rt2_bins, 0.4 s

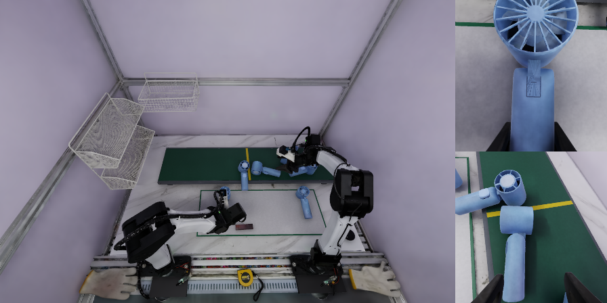R 433 -212 124, 30 71 -64, 95 -26 16, 62. L 213 67 33, 56 -6 -82, -2 -100 6, 34. Camera -118 64 894, 63 -1 -78, -1 -100 1

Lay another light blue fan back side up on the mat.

0 128 128 127 128 128 128 84 128 129 126 129 128 128 196
